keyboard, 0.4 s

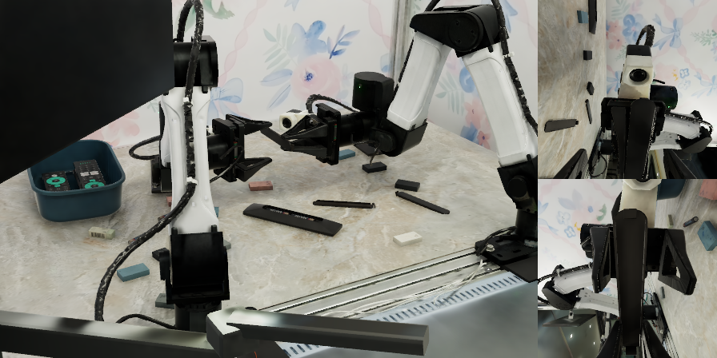R 42 506 1323, -87 0 -50, 0 100 0, 17. L -2 515 1339, 85 2 53, -1 -100 6, 60. Camera 639, 1 40 92, 100 -1 0

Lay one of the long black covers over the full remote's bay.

R> x6 L> d3 f1 w2
